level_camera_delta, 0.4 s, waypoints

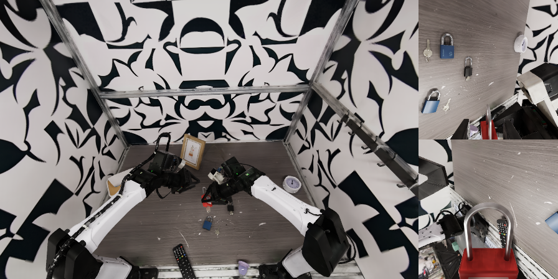R -20 670 294, -76 63 -15, 62 77 12, 38. L -74 641 359, 73 65 22, 64 -76 12, 33. Camera 877, -1 72 70, 100 2 0

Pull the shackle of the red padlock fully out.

R498499504501500500462 L526513484493509496501
